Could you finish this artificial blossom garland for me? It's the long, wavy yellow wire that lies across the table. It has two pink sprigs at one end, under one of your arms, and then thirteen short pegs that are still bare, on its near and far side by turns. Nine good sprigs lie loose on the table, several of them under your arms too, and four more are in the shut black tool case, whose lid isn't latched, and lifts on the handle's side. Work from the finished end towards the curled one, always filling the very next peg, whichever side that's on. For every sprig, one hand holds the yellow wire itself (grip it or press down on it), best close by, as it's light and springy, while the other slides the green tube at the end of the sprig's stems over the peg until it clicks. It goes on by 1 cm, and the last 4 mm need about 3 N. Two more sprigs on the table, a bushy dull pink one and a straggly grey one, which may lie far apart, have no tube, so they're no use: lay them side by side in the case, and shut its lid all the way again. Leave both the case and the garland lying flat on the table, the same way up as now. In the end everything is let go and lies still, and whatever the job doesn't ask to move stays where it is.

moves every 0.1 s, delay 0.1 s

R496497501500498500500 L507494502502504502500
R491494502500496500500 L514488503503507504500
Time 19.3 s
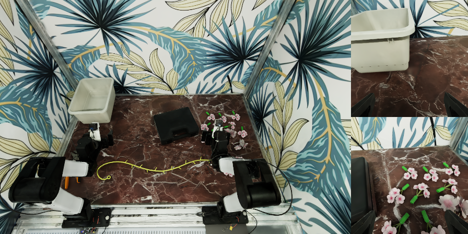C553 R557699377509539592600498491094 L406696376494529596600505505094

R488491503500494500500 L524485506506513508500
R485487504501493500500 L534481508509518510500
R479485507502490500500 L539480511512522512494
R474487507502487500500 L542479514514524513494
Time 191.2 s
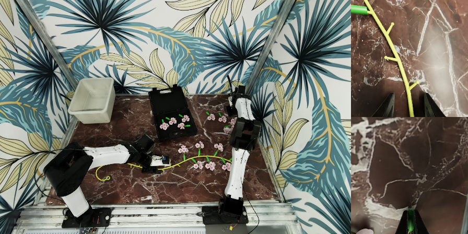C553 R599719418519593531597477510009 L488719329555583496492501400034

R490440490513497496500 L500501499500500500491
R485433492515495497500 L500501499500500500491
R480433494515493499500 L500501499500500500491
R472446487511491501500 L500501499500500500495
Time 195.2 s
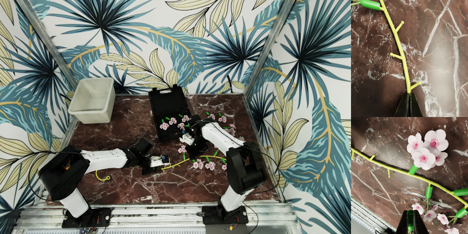C553 R525707333480596481575528561009 L488719329557582505506502400004

R478505477497497505500 L483517490495499509496
R483506488499499505500 L483518489495499509496
R488507496500500504500 L484518489495499509496
R489510496500499503500 L484518489495499509496
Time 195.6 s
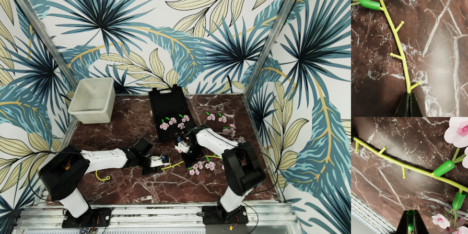C553 R520711328479595477573531561009 L488719329557582505506502400004

R490510495 L483518489495499509496
R491508495 L483518490495499509496
R493502497 L483518490495499509496
R493500499 L483518489495499509496
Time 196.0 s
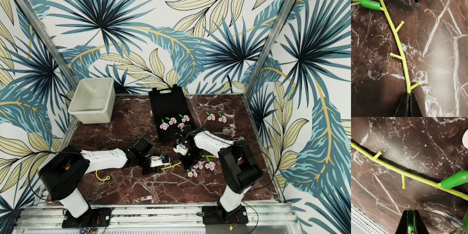C553 R519716327479595477572531562009 L488719329557582505506502400004

R492499501 L483517489495499509496
R491500500 L483518489495499509496
R491500501 L483518489495499509496
R491498502 L483518489495499509496
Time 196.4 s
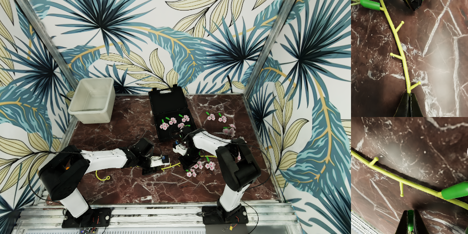C553 R517719328479595477572531561009 L488719329557582505506502400004

R492495502 L483517489495499509496
R492492501 L483517490495499509496
R493491501 L483518489495499509496
R493491501 L483518489495499509496
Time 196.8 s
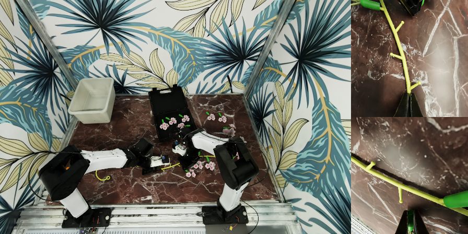C553 R517719328479595476573532561009 L488719329557582505506502400004

R494491501 L483517489495499509496
R494491501 L483518489495499509496
R495492501 L483518489495499509496
R497494499 L483518489495499509496
R499495498 L483518489495499509496
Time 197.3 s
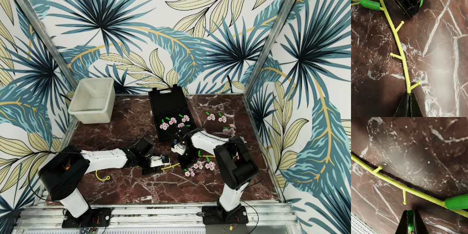C553 R515718328477595477572533562009 L488719329557582505506502400004

R500497498 L483517490495499509496
R501497499 L483517490495499509496
R500497501 L483518489495499509496
R500498501 L484517489495499509496
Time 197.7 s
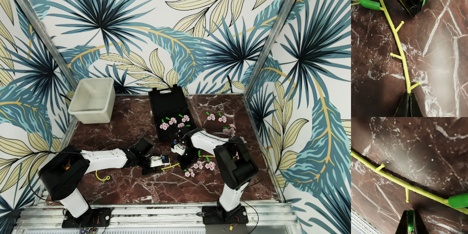C553 R516718328478594475572533561009 L488719329557582505506502400004

R500498501 L483518489495499509496
R500498502 L483518490495499509496
L483517490495499509496
L483517489495499509496
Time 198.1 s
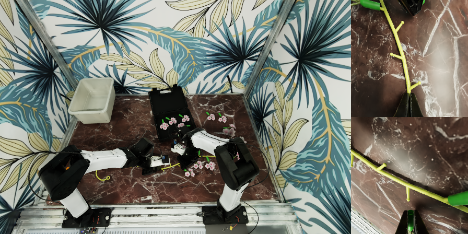C553 R515717328477594476571533562009 L488719329557582505506502400004

L484518489495499509496
L484517489495499509496
R497501502 L483517489495499509496
R495501503 L483517490495499509496
R492502504 L483518490495499509496
R492504504 L483518489495499509496
R494506502 L483518489495499509496
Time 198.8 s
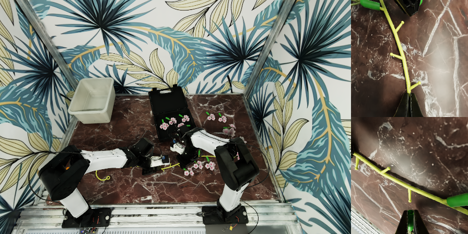C553 R514716329476595478570533563009 L488719329557582505506502400004

R497507500 L483518489495499509496
R499508499497501499500 L483517489495499509496
R499508499 L483518489495499509496
R499508499 L483518489495499509496
R499508498 L483517489495499509496
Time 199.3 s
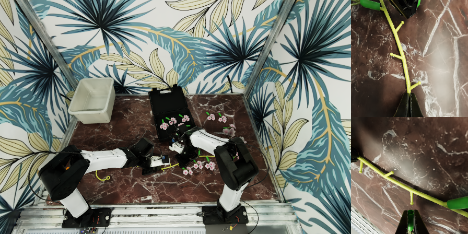C553 R513716330476594478570533563009 L488719329557582505506502400004

R499507498 L483518489495499509496
R499503500 L483517490495499509496
L483518490495499509496
L483518489495499509496
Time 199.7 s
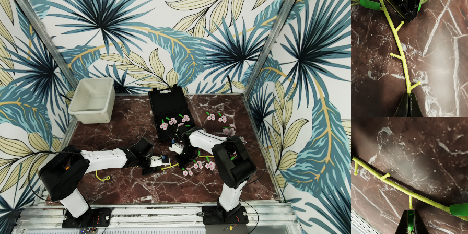C553 R513718329477594476571533562009 L488719329557582505506502400004

L484517489495499509496
R501500499504498498500 L484517489495499509496
R501500499507496496500 L483518489495499509496
R503500498511493493500 L483518490495499509496
R507499497515492492500 L483518490495499509496
